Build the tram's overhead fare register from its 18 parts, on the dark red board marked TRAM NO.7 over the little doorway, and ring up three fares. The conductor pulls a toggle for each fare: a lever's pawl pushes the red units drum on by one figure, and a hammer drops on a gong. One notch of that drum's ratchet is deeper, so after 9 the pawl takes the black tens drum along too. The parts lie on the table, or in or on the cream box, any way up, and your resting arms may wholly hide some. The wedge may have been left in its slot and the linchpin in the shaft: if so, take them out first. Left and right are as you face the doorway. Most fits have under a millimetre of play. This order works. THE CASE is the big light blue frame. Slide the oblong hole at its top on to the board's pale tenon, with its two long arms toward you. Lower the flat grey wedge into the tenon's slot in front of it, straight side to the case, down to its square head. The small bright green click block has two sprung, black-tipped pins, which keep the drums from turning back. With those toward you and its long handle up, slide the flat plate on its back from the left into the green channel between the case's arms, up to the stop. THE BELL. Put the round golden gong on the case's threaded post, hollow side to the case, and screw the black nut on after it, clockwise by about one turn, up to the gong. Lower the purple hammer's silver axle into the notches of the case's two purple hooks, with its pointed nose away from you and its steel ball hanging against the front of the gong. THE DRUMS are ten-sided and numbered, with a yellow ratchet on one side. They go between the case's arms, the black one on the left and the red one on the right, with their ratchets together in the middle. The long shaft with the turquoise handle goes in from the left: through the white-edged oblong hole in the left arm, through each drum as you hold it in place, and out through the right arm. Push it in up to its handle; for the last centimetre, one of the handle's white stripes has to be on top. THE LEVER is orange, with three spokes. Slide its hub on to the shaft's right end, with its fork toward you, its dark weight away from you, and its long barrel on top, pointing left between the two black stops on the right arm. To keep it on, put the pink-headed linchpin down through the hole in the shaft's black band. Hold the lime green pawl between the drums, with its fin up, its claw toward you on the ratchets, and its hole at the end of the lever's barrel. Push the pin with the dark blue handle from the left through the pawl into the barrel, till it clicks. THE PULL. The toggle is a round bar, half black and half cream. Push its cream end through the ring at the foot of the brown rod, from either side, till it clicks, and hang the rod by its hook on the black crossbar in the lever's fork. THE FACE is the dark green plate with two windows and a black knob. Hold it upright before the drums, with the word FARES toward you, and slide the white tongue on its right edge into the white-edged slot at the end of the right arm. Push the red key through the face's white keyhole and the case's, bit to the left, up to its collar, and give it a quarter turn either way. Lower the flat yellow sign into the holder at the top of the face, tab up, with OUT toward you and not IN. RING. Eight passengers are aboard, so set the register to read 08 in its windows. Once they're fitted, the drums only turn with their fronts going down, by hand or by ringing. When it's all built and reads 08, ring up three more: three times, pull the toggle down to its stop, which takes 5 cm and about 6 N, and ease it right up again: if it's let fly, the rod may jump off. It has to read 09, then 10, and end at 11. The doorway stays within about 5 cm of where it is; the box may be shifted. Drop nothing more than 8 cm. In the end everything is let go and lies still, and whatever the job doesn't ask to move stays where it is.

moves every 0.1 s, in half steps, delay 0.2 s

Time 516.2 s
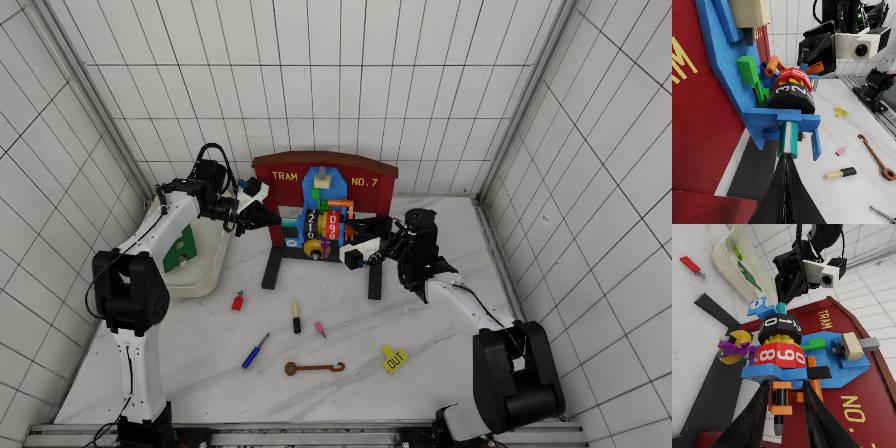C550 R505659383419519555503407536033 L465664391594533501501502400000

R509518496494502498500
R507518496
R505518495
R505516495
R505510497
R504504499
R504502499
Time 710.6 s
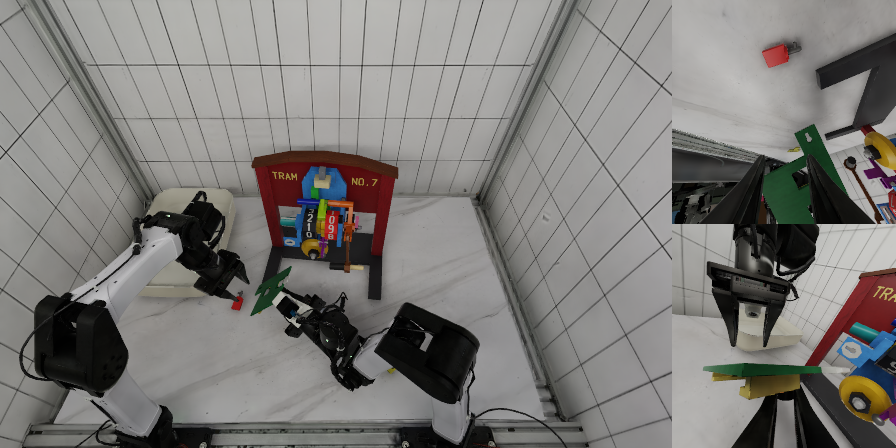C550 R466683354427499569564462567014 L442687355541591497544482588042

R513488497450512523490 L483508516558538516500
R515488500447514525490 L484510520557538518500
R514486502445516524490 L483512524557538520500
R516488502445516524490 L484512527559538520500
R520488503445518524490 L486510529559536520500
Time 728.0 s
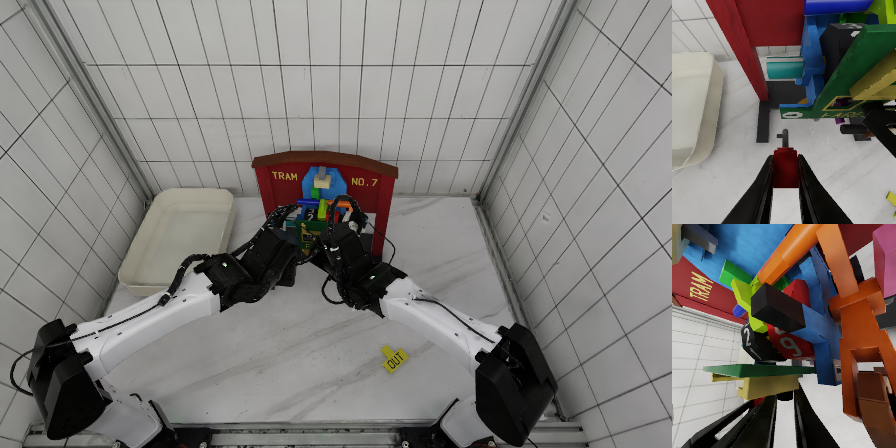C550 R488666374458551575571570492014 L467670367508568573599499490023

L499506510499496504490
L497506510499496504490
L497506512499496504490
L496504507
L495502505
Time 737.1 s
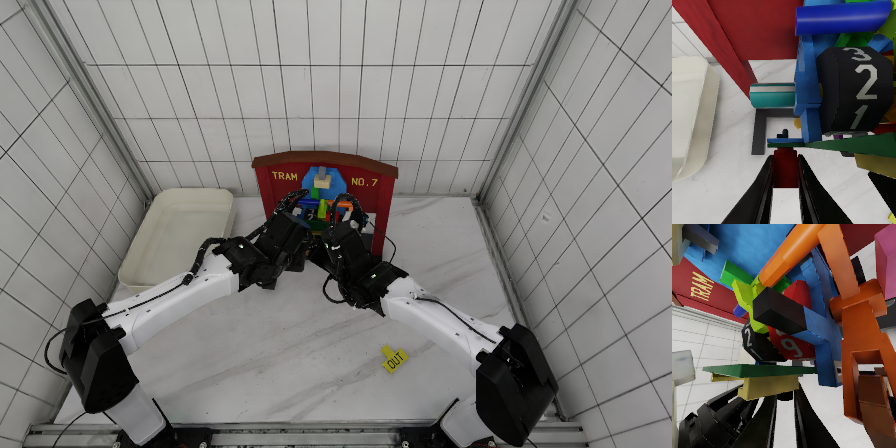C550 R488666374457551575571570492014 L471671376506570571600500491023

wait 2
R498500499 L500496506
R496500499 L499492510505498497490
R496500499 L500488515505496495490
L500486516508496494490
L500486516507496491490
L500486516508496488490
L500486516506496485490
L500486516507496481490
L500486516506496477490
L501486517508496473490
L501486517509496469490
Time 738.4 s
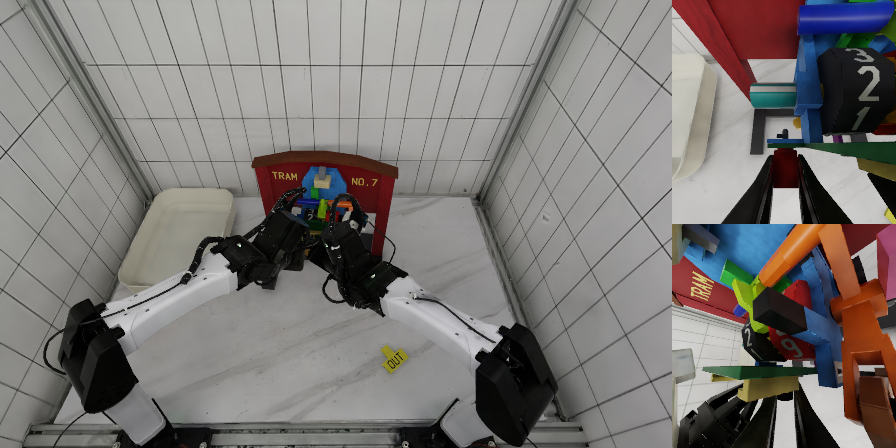C550 R488666374457551575571570492014 L471671377508570571600498491023

L501486517508496465490
L501484517506496462490
L501484517507496460490
L500484516507494454490
L500484516508494450490
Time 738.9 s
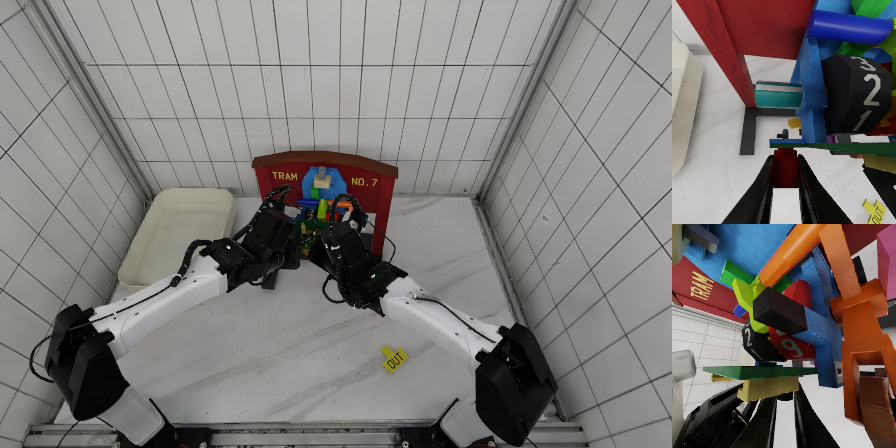C550 R488666374457551575571570492014 L470671377519570569598483490023

L500484516505496445490
L500484516505496443490
L500484516504496441490
L500484516504494441490
L498484514504494441490
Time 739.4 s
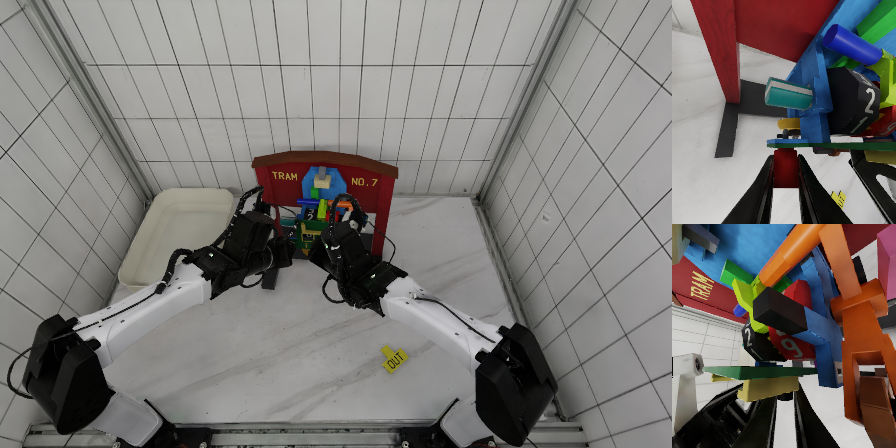C550 R488666374457551575571570492014 L470671377538563568589456491023

L498484514504494441490
L496486513504494441490
L496486513502494442490
L496486513502494442490
L494488513502494442490
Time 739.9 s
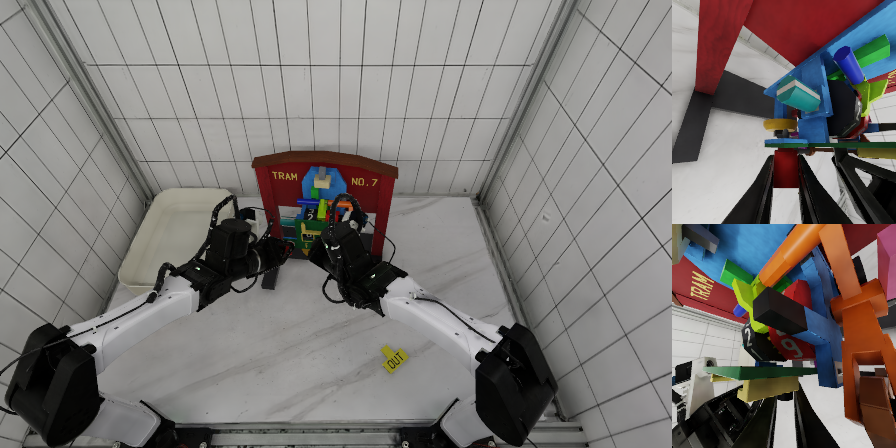C550 R488666374457551575571570492014 L470671377557549566569428493023

L494488513502492442490
L494488513500492442490
L494490513497492443490
L492490512497494443490
L492492512497492443490
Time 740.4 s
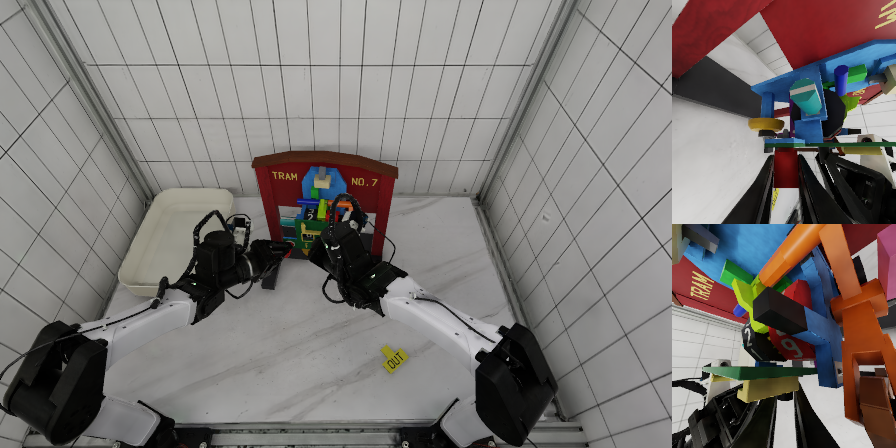C550 R488666374457551575571570492014 L470671377571529565541409495023

L492492512497492443490
L492494512495492443490
L492494512493492442490
L492494512493490457490
L492494512495488474490
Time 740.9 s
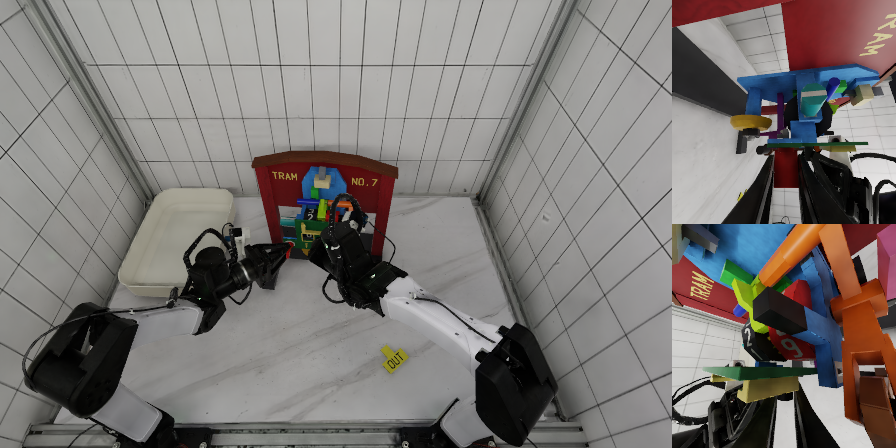C550 R488666374457551575571570492014 L470672377577508563512401497023

L495494509494490486490
L501496504496492493490
L504498499497496495490
L504498499497496497490
L504498499
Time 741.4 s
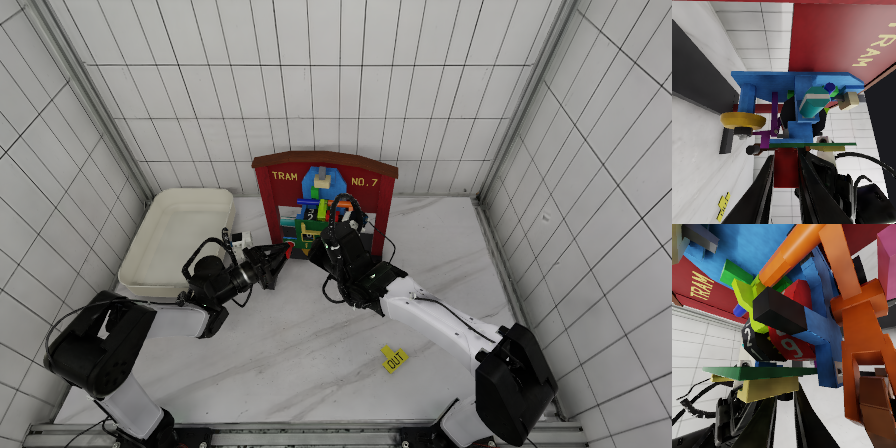C550 R488666374457551575571570492014 L470672377578496563496400500023

L504498499
L504498499
L504498499
L504498499
L504498499
L501498502499494498490
R500500500500500500516 L501498502499494498518
R500500500500500500516 L501498502499494498518
R500500500500500500514 L501498502499494498516
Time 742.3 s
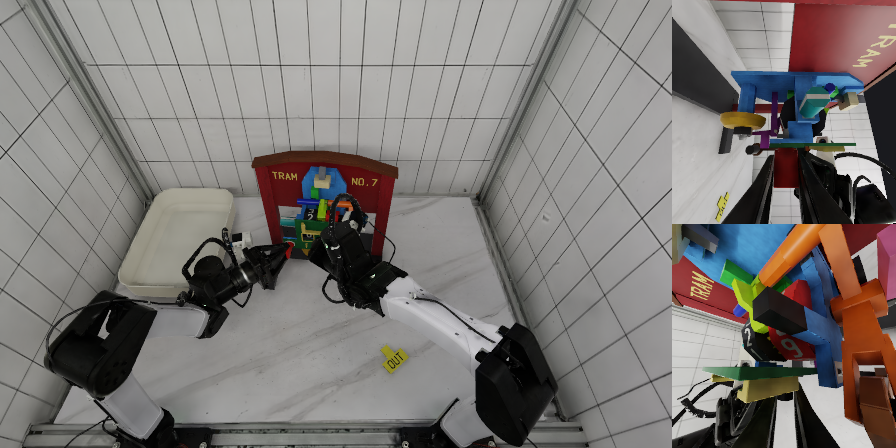C550 R488666374457551575571570492014 L470672377578496563495400500023

R505512495 L508500494
R506514493 L509500490
R506514493 L507502490500506500500
R504514493 L505502491500506500500
R505514495 L505502491
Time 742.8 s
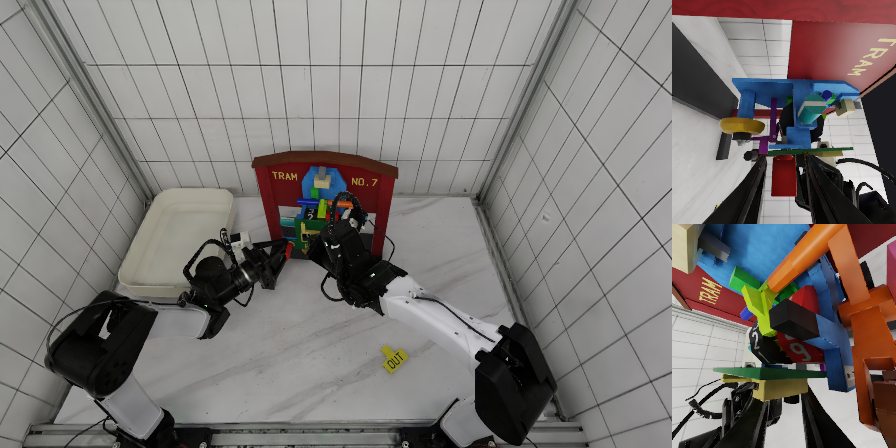C550 R487664375456549576569572493029 L469671378574496567494400500039

R505514495 L504502493
R505514495 L504504493
R504512493 L504504495
R504512495 L501504496
R505508495 L501504496
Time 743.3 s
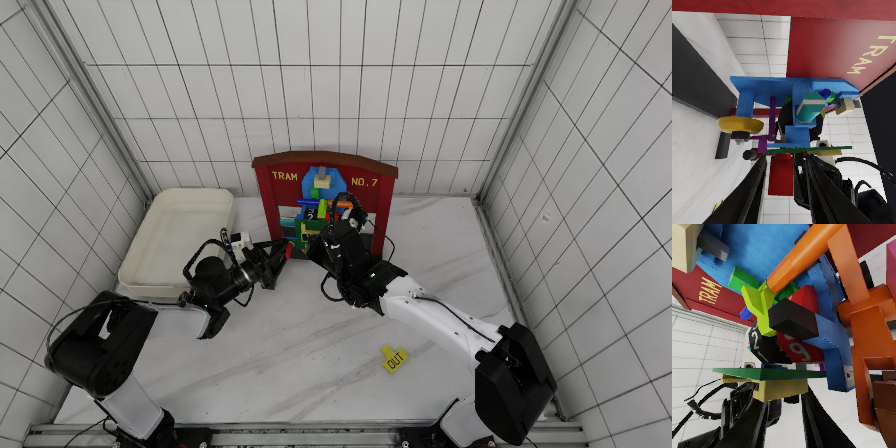C550 R487664375457549575569572493029 L470671378575495566494400500039

R503504497 L501504498
hold
hold
hold
hold
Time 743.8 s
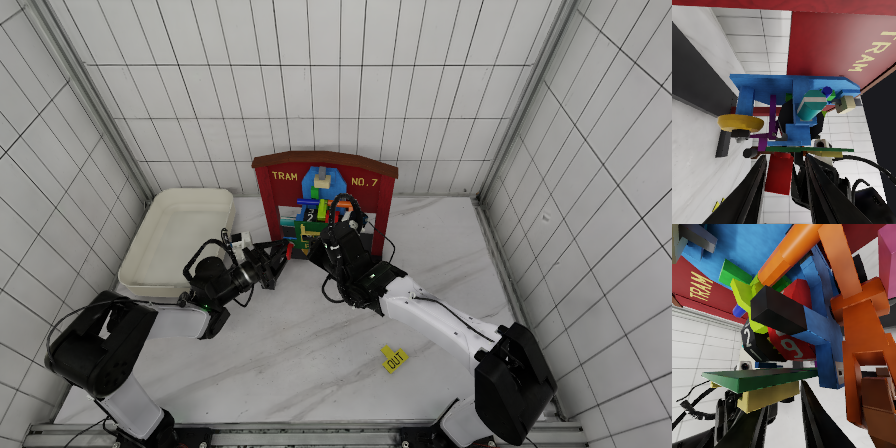C550 R488666375457551575570571492029 L470671377576495565494400500039

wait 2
R507488491 L487504494
R511480482 L474508489499502502500
R518474472 L466508480
R520470464 L461496477
R518480449499498496500 L459480468506500500500
R515492438494496492500 L458468463510500501500
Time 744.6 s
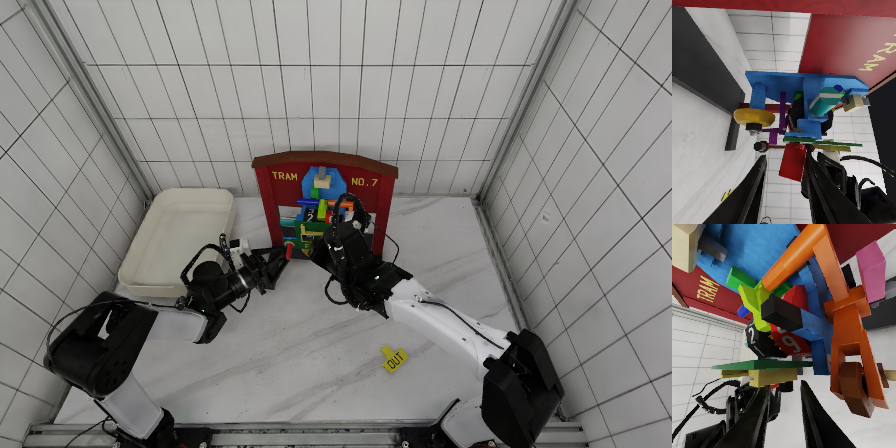C550 R490663372457551575570571492029 L468676375577499564496400504039

R511510424488490484500 L460462458514498508500
R513526416484488477500 L461464454519496516500
R512532428486490477500 L471474461516496517500
R520540427483488470500 L477488464516496523500
R527544425484486467500 L480500467515494529500
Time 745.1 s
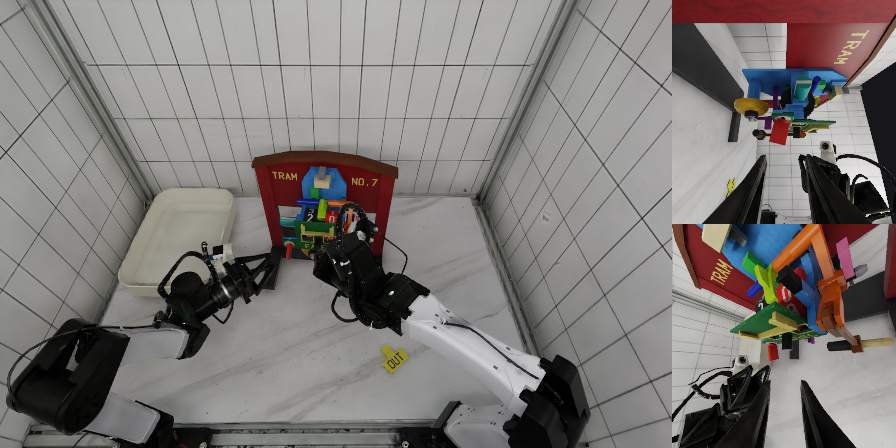C550 R492661359456555571575566495029 L461670366576496564497400497039

R527540433486486467500 L483504470512494530500
R536542431485484463500 L485504471517494536500
R544546431487482459500 L487510473520492541500
R538540444489484466500 L489520480513492535500
R547542444487482463500 L492524483516492538500
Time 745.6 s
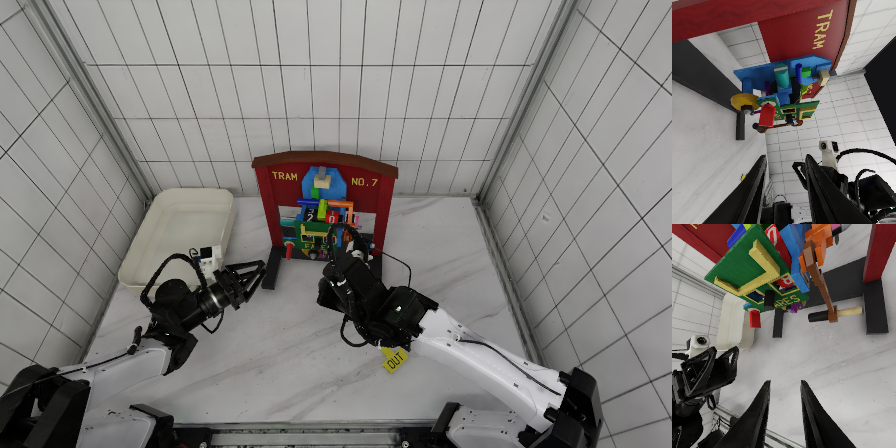C550 R495666346461568562586552498029 L458666359576499565511402485039

R552546446487480459500 L495526488519492543500
R559554444484474452500 L500522492524492548500
R565558445483472450500 L505516495527494551500
R565560452482470451500 L512514503527494551500
R566562456480468451500 L516506511527494551500
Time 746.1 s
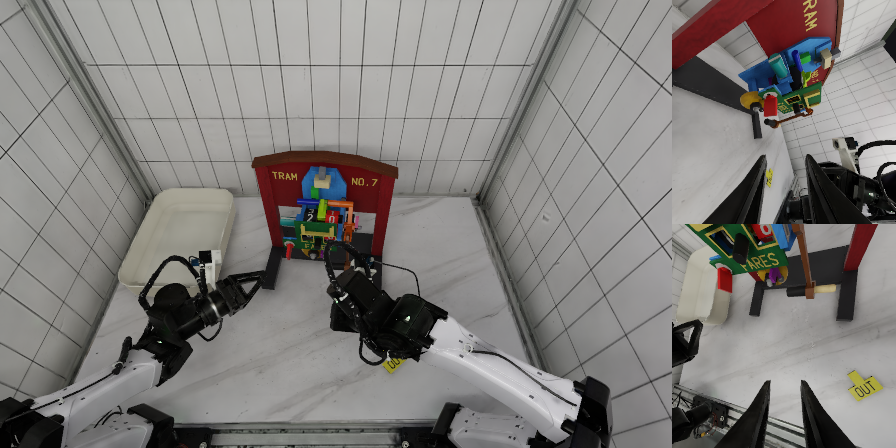C550 R504673336470579553595531507029 L459668354575507565532409473039

R562562463477464454500 L517494515528494547500
R561562469473464455500 L517492519529494543500
R557566474470462460500 L515498521524494540500
R551572475467460462500 L517502521521496537500
R549580480462458465500 L516498519520496533500
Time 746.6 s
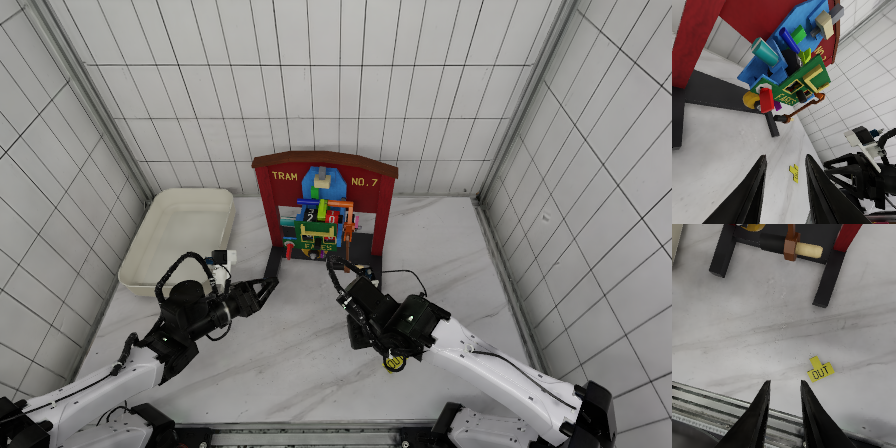C550 R516682331485590541597505523029 L464670353574517565553426459039

R544580483459456468500 L516494517519496528500
R540580490459458476500 L514492516518496524500
R533574493461460483500 L512490516517494521500
R521558491467466491500 L506488516514494516500
R512546495474472497500 L500484515511494511500
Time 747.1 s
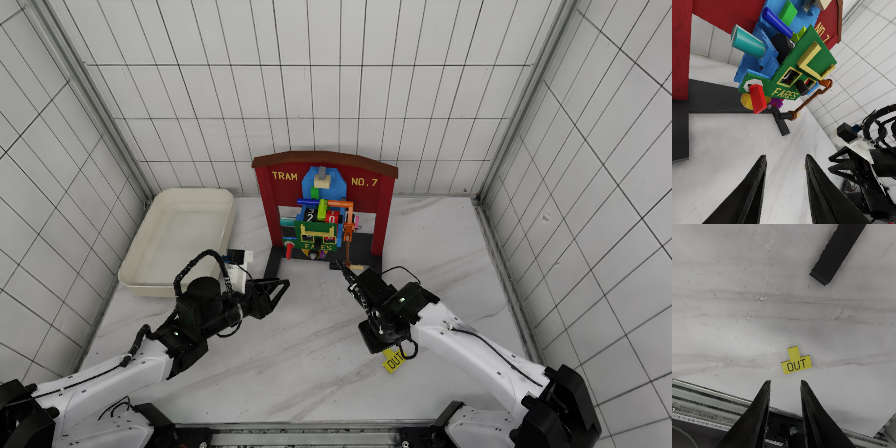C550 R526696331499598521590491543029 L469673354572524565563439452039

R505540495477476500500 L496484515508494508500
R505538495479482500500 L494484513507494506500
R504536495481484501500 L497484512505496504500
R502530494483488501500 L497484512505496504500
R502528494485490502500 L497486510
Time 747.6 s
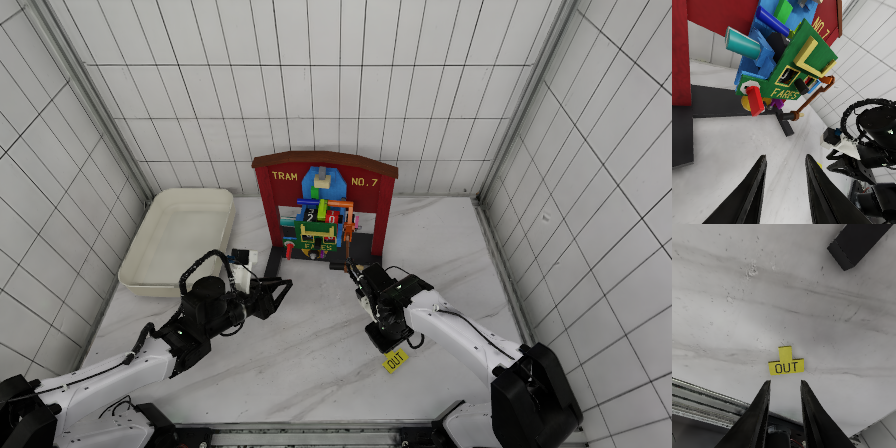C550 R530704332503600509582493557029 L470673355570525567567444451039

R502526494485492502500 L496492505
R502526492485494502500 L497498503
R502526492483494501500
R501522490485496502500
R499516487487498503500
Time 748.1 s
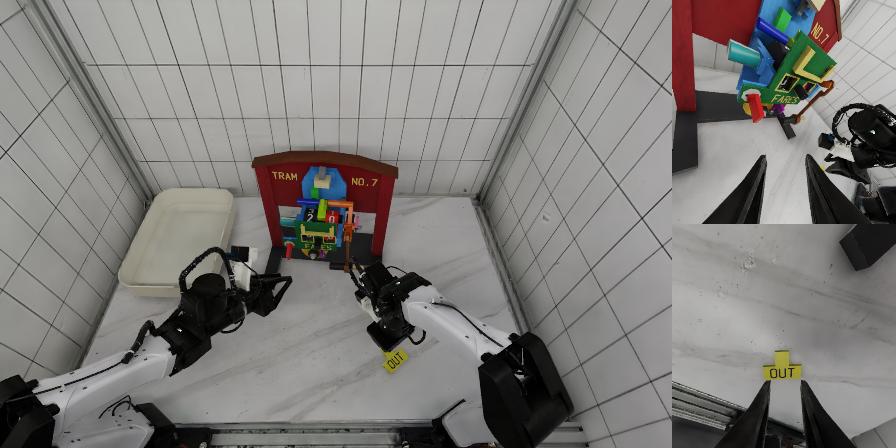C550 R532707334503600505578494562029 L470671356569524568568446450039

R497510487489500503500
R498510485489502503500
R498510485489502503500
R498510485489502503500
R497508487491502502500
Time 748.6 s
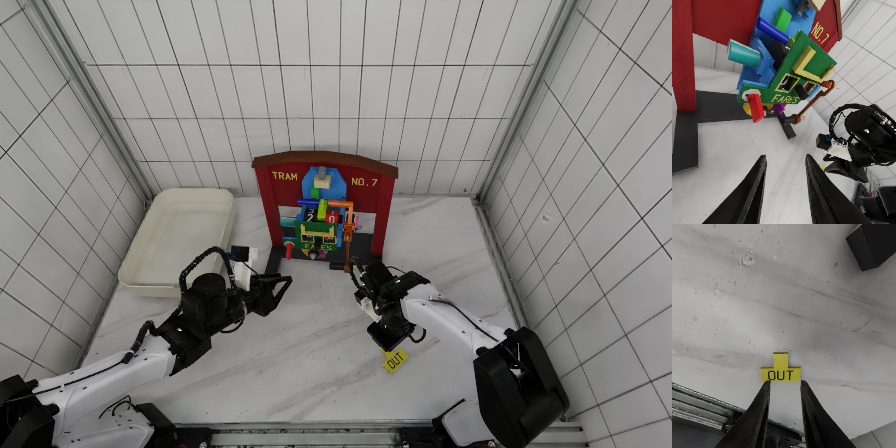C550 R532708334503600503577496564029 L470671356569525568568446450039

R498506491493502502500
R500504494
R501502496
hold
hold
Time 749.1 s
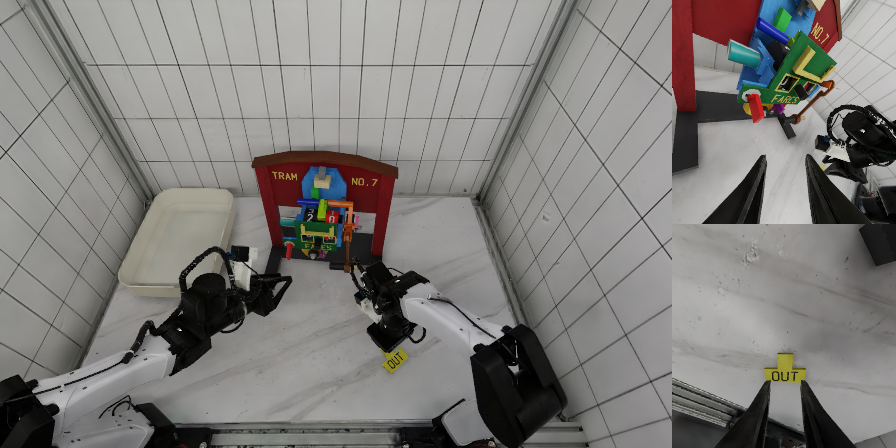C550 R531709333501600500577499563029 L470671356569525568568446450039

hold
R501510496501500498509
R502522494502498499509
R501532496504498499505
R499534502508498502500
R497528512510500503500
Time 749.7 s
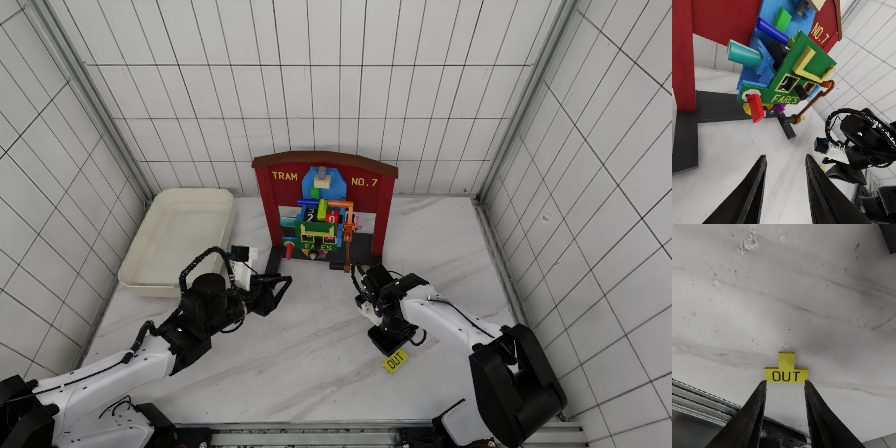C550 R532711332501600499578500563037 L470671356569525568568446450039

R493524517510500503500
R491514518510498503500
R491514516508498502500
R492514512508498502500
R495516511506498500500
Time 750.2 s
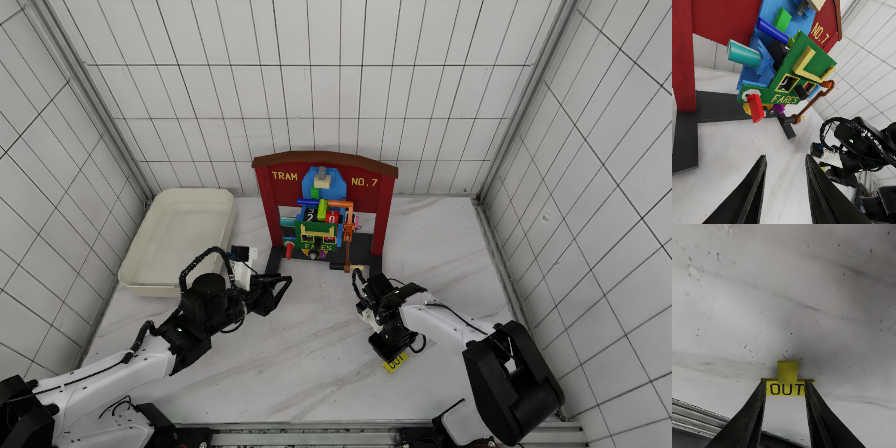C550 R533717331501600499577500563037 L470671356569525568568446450039

R495514511
R495510511
R495508511
R497508510
R497506510
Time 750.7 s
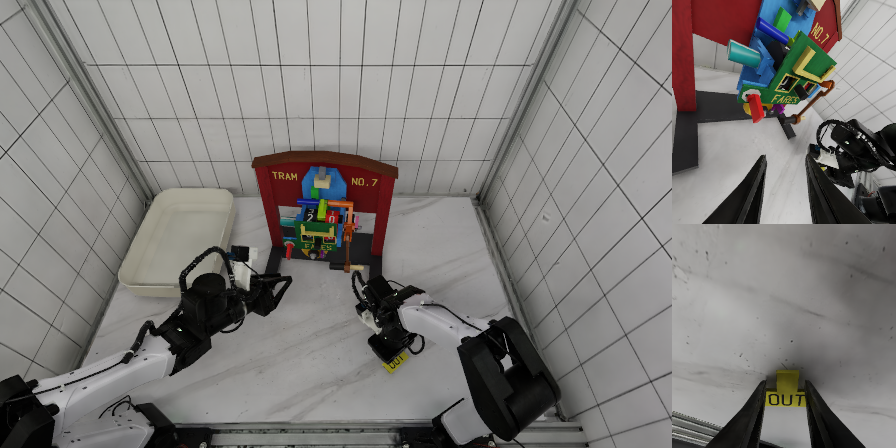C550 R532720331501600499577500563037 L470671356569525568568446450039

R497504510
R497502510
R498502508
R498502508
R498502508
R498502508
R498502506
R498502508
R498502508
R498502506
R498502506
R498502506
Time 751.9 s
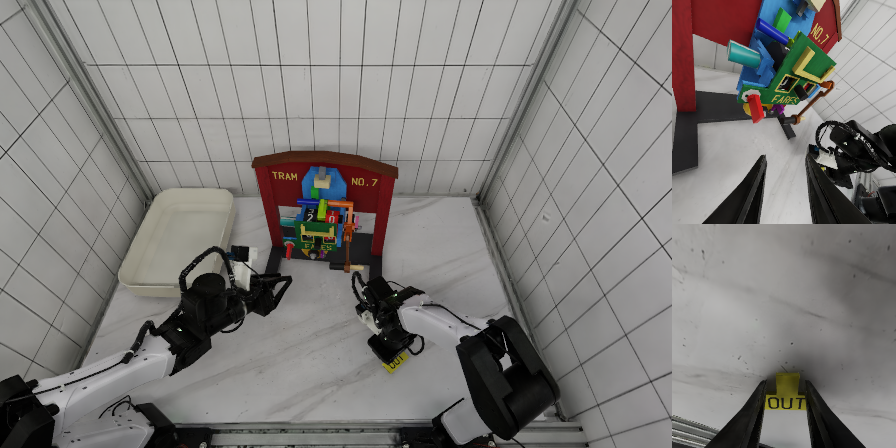C550 R532720331501600500577500563037 L470671356569524568568446450039

R498502506
R496502505
R497502503
R499502504
R499502504
R499502504
R497502503
R498502506
R500504508
R498504508
R498504508
R498504508
R498504508
R498504508
R498504508
R498504508
R498504508
R498504508
R498504508
R498504508
R498504508
R498504508
R498504508502502501463
R498504508502502501463
R501504504500502500480
R501504504500502500480
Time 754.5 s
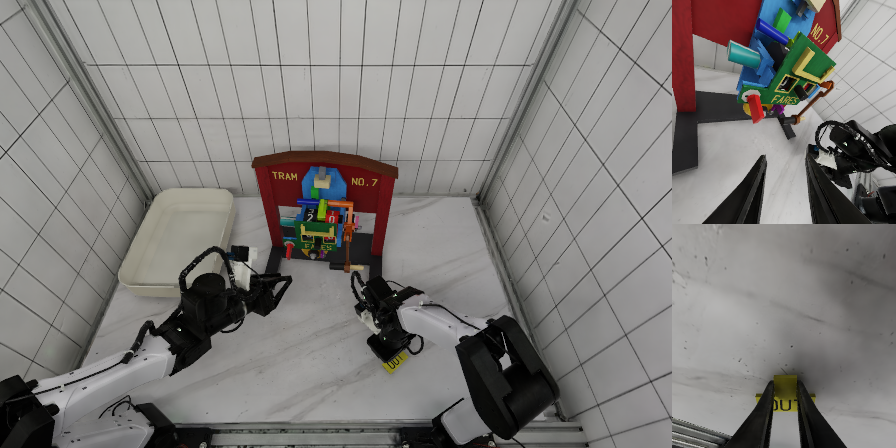C550 R532721332500600501577499564020 L470671356569524568568446450039

R501504504500502500480
R501504504
R501504504
R501504504
R501504504
R501504504
R501504504
R499504504
R499504504
R501504504
R501504504
R501504504
R499504504
R501504504
R501490504
R501474502
R499458504
R496440505502500499490
R492424508512498495490
R488414505520498489490
R481408507531498486490
R480408513537500485490
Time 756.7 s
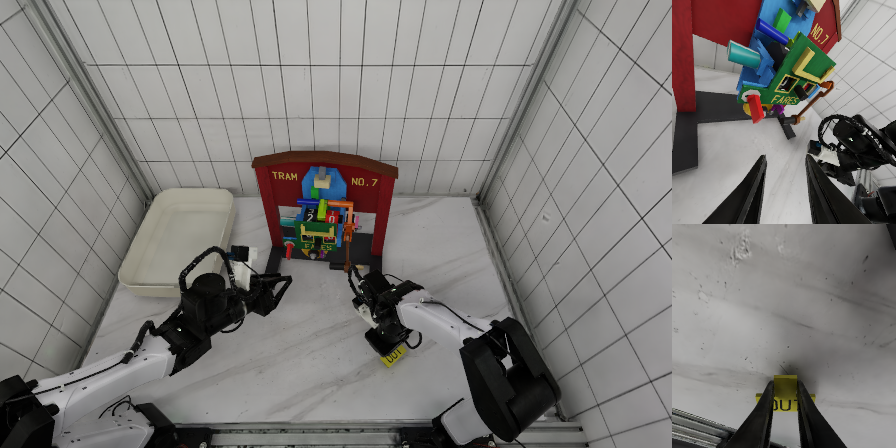C550 R530715334501600505576496565021 L470671356569524568568446450039

R478408521545504488490
R476404527550506491490
R470398533555508497490
R467392536558508502490
R464388540558510508490
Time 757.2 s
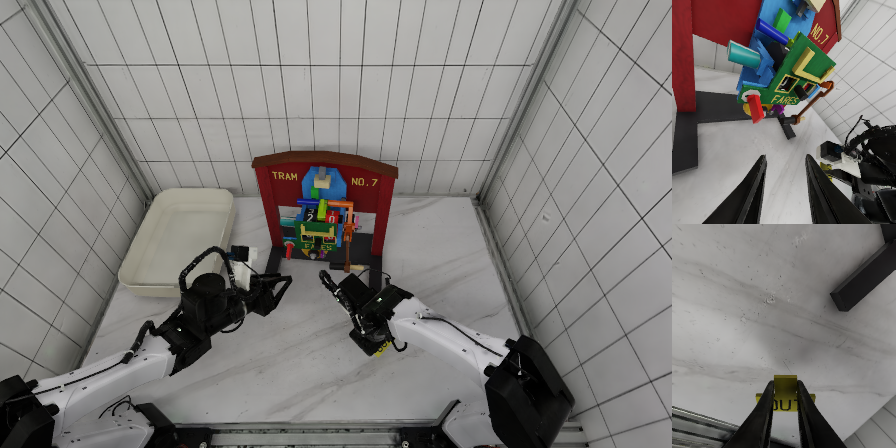C550 R522702336507596529571475566021 L470671356569524568568446450039

R459384543560510515490
R456378546561512521490
R452372547561512525490
R450366546560512529490
R450362546561512534490
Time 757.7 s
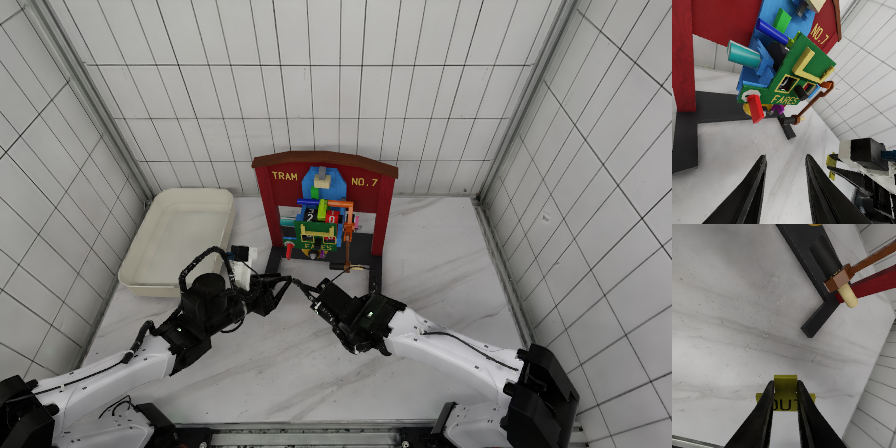C550 R512688341504582556571458556021 L470671356569524568568446450039

R452360545561514536490
R455356543560516539490
R457352544559518543490
R457352544556518545490
R462354546554520546490
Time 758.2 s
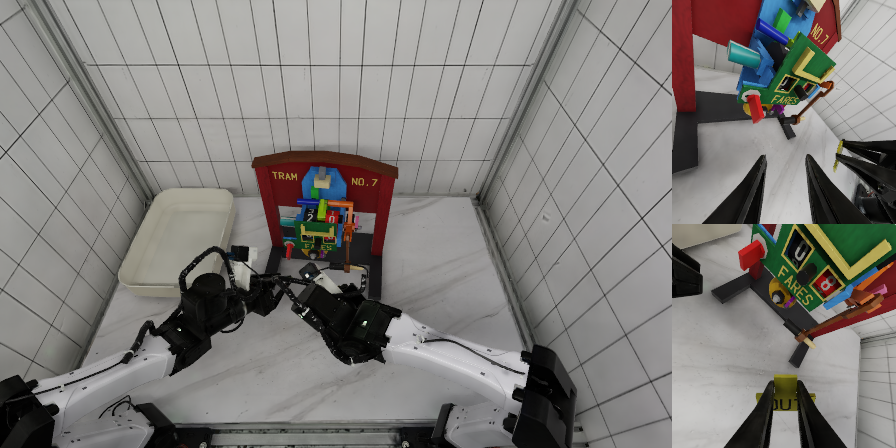C550 R501671348495561579578453541021 L470671356569524568568446450039

R464360546552522546490
R470366550550524545490
R475370551550526545490
R482374551548526544490
R490376551547526546490
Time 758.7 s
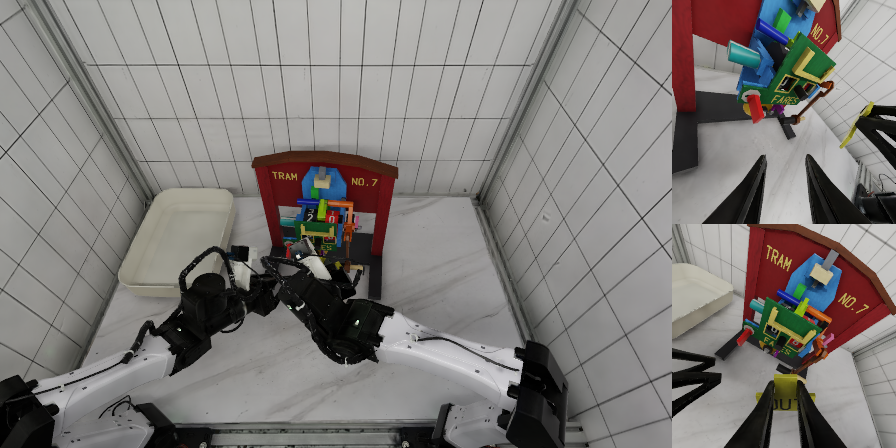C550 R492654356493536593591464521021 L470671356569524568568446450039

R497384549543526547490
R503390549541526547490
R510400546537526546490
R513410541536524543490
R516428540529520537490
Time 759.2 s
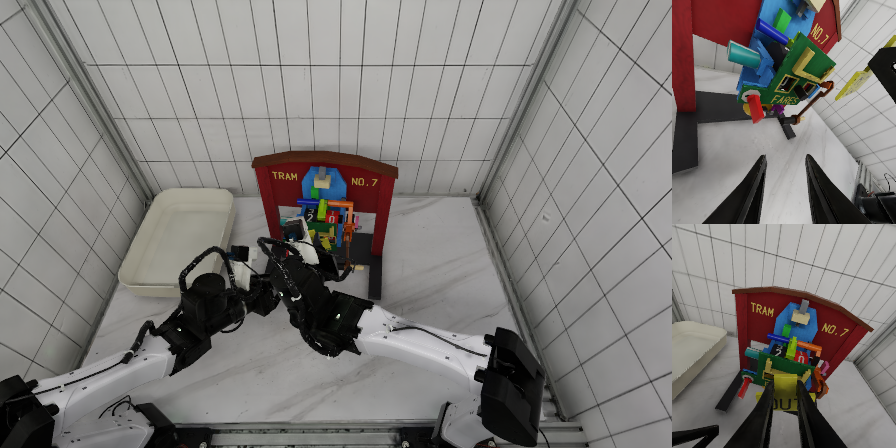C550 R487644364498515599597478505021 L470671356569524568568446450039

R519442536522514531490
R518452532518510526490
R517454521515508521490
R512460516512504516490
R510468515509502513490
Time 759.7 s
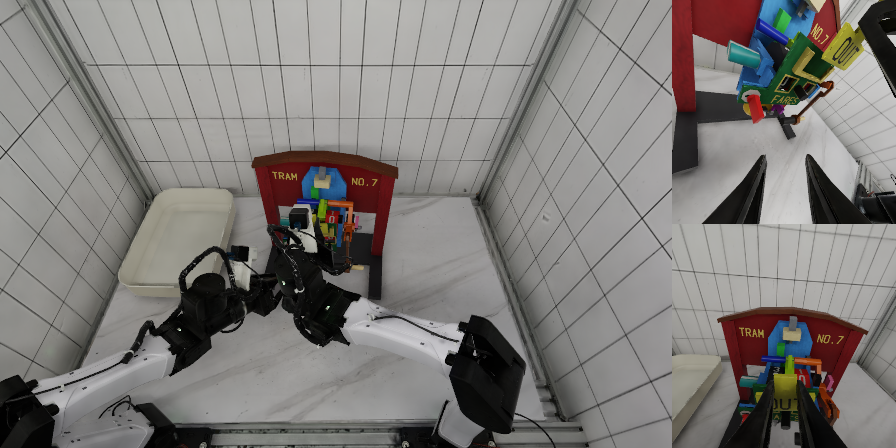C550 R487640372507502600600494493021 L470671356569524568568446450039

R512474516507502510490
R512480518506502508490
R510484517506502508490
R509482513505500505490
R508480508505500505490
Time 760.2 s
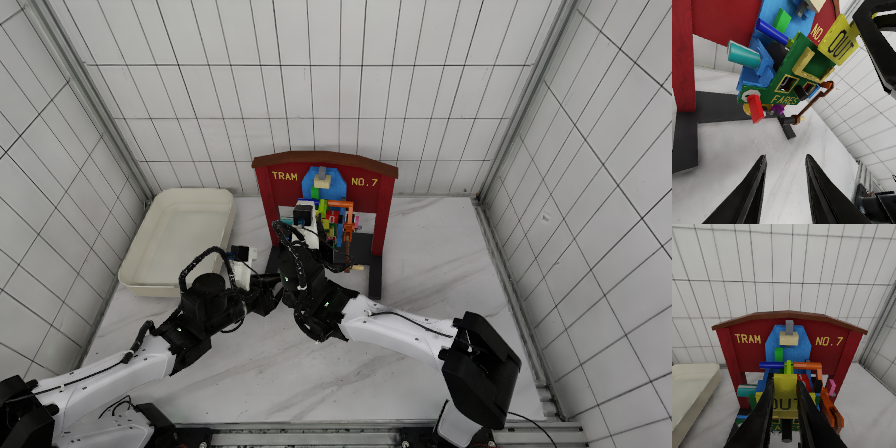C550 R488639375510500600600498490021 L470671356569524568568446450039

R507478506505498505490
R505478504505498505490
R505480504
R505480504
R505482504
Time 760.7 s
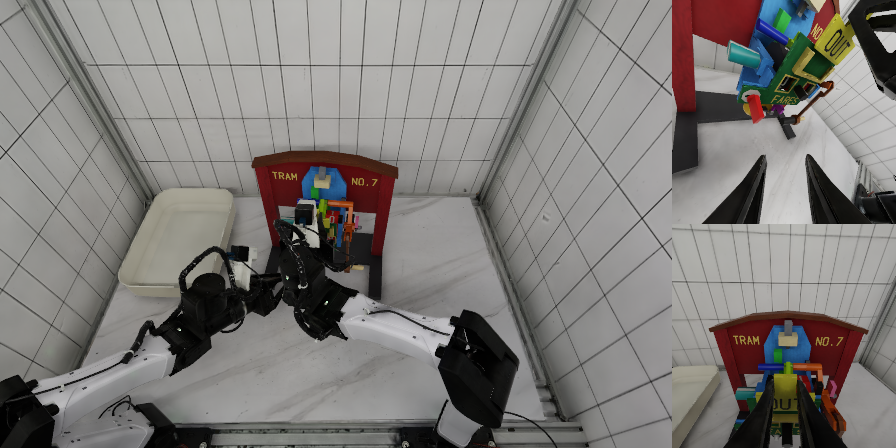C550 R488640375510500599599499490021 L470671356569524568568446450039

R504482501
R502484499
R502484499
R504484499
R504486499
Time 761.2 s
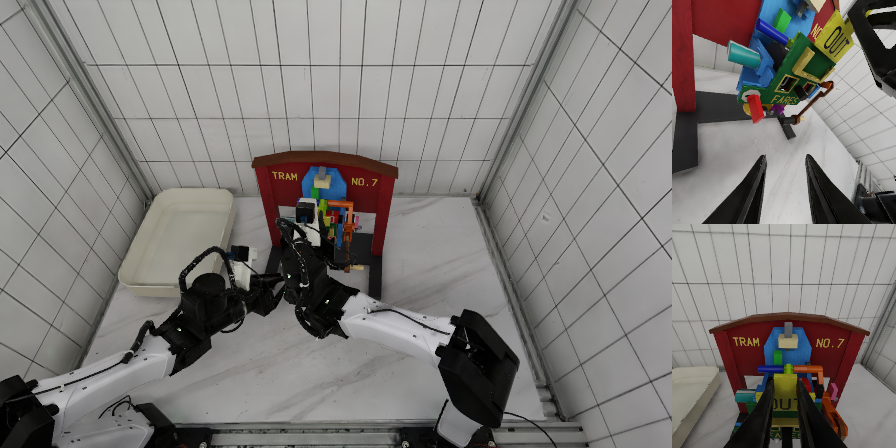C550 R488639376509499600600500491021 L470671356569524568568446450039

R505486497
R505486497
R503488497
R502490499
hold
hold
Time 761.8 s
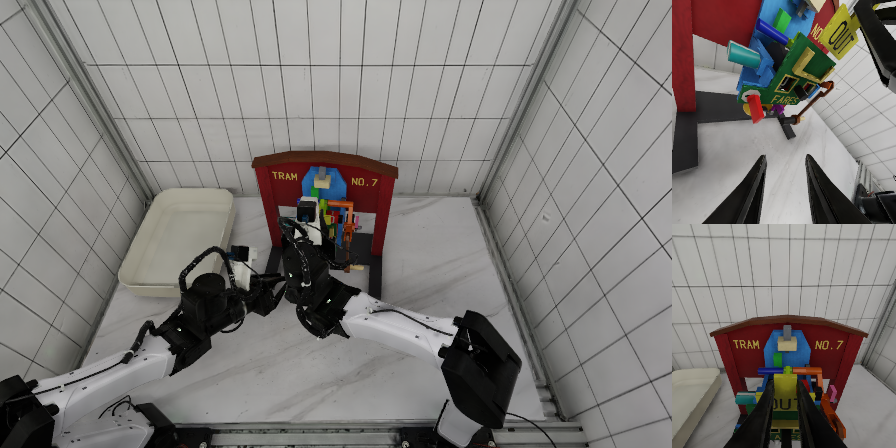C550 R489638376509498600600501491021 L470671356569524568568446450039

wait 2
R500504500
R500504500501500498490
R500506500
R500508500
R500512500
R500516500
R500518500
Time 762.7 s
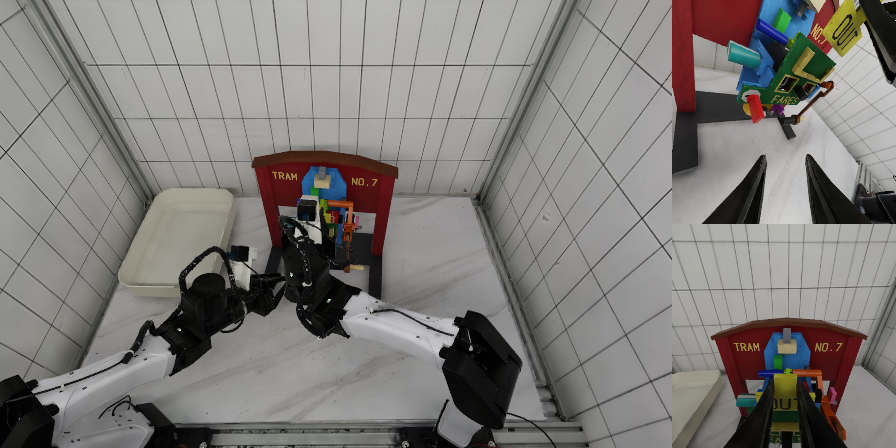C550 R489637376509497600600502491021 L470671356569524568568446450039

R499522502
R499524502
R499528502498500493490
R499530502498500493490
R499532502498500493490
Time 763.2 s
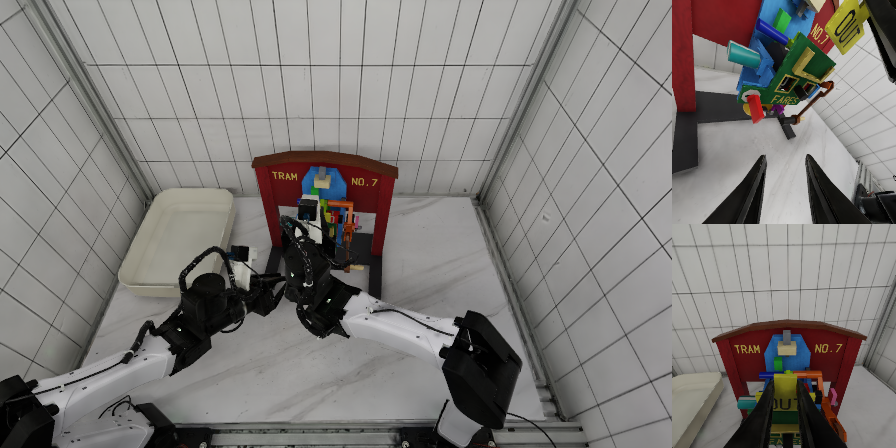C550 R489636376509496600600503491021 L470671356569524568568446450039

R499530502497500495490
R499528504495500495490
R499528504495500495490
R499528504495500495490
R497528503495500495490
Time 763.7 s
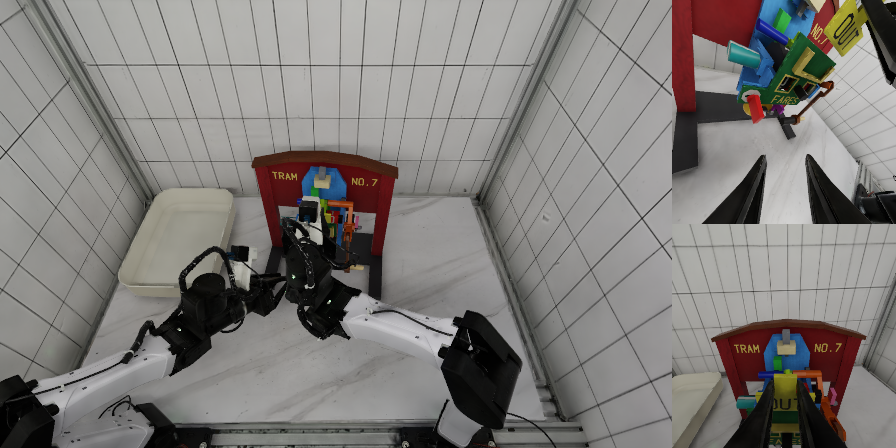C550 R489636376509496599600503491021 L470671356569524568568446450039

R497526503495500495490
R496522501
R495518503
R495516503
R495512503
R498510501
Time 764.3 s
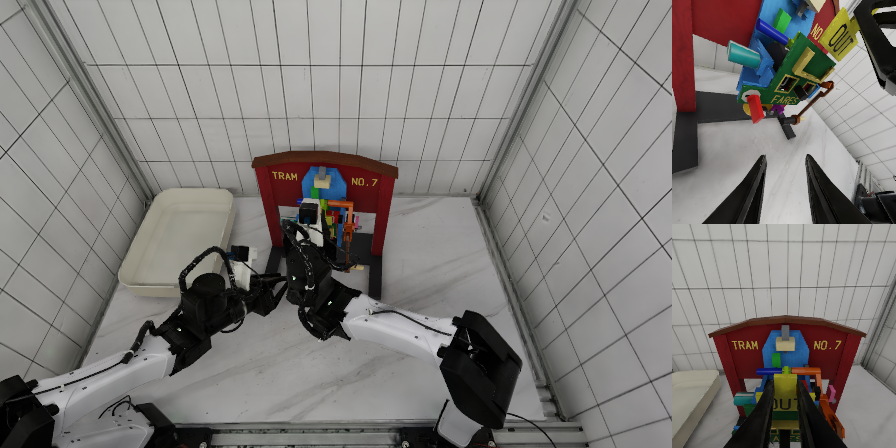C550 R489638376510497599600501491021 L470671356569524568568446450039

R498506501
hold
hold
hold
hold
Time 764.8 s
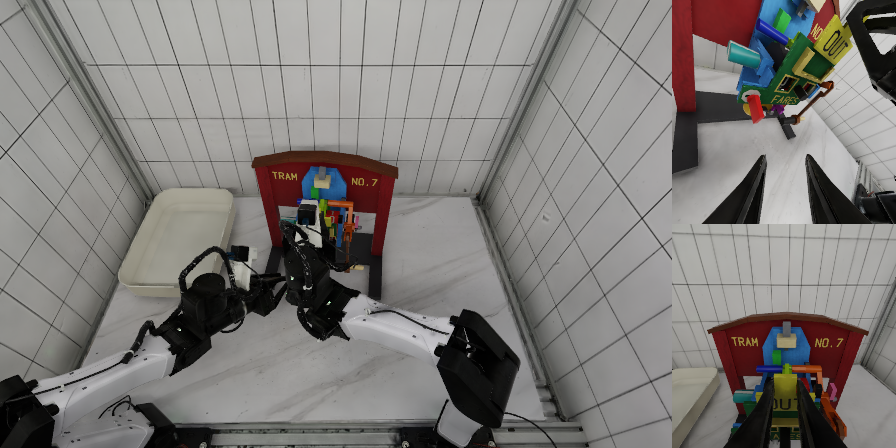C550 R489640376509498600600500491021 L470671356569524568568446450039

hold
hold
R500500500
R499500502
hold
R501502502
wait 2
R500502500
hold
R500504500
hold
R500502500
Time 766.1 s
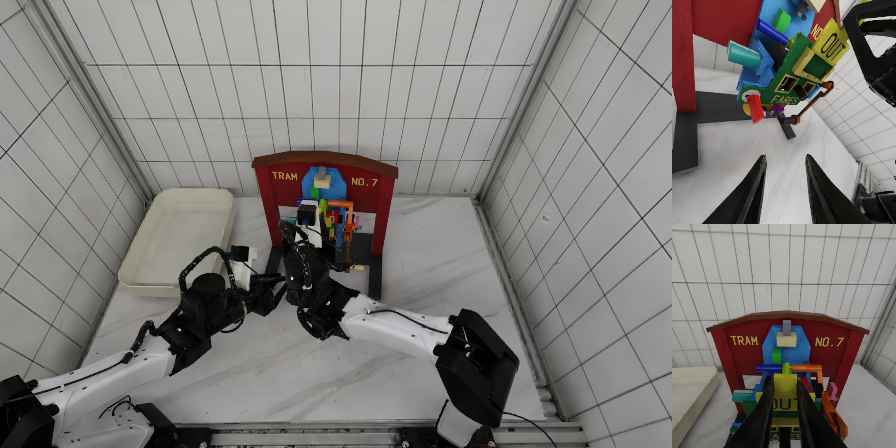C550 R489640377510498600600500490021 L470671356569524568568446450039

R500502500
R500504500
R500504500
R500506500
R500506500
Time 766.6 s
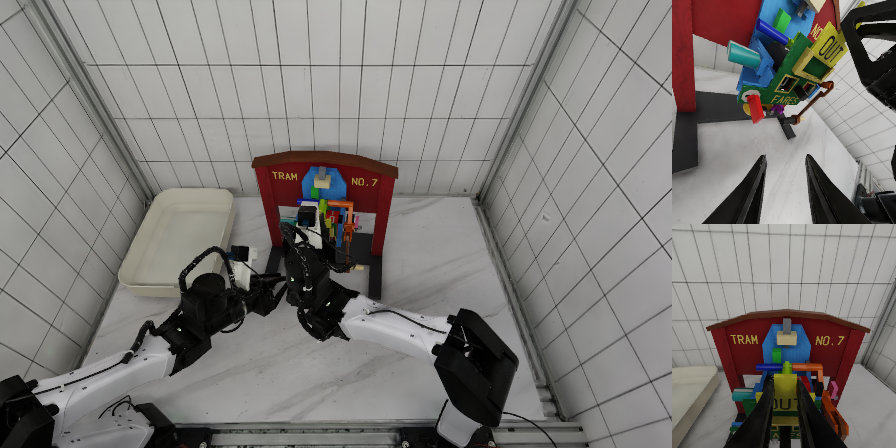C550 R489641377509498600600500491021 L470671356569524568568446450039

R500506500
hold
hold
hold
hold
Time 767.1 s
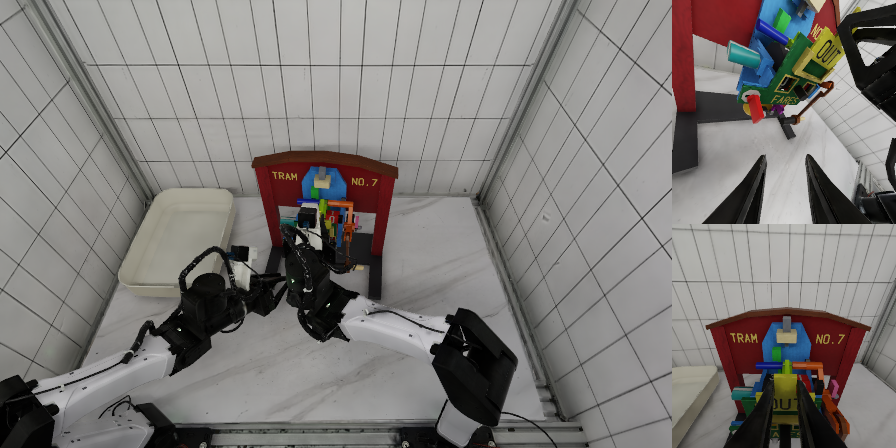C550 R489642377509498600600500491021 L470671356569524568568446450039

R499506502
R499512502
R499516502
R500518500
R500514500
R500512500
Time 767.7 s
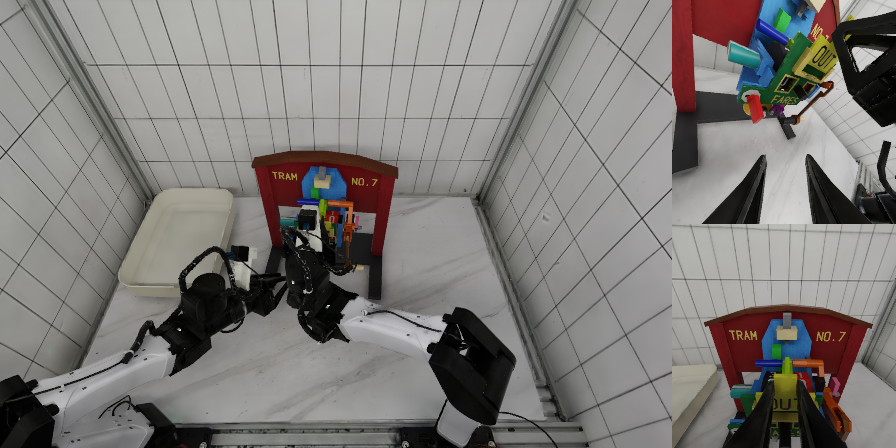C550 R489644377510498600600500490021 L470671356569524568568446450040

R499508502
R499506502
R500504500
R500504500
hold
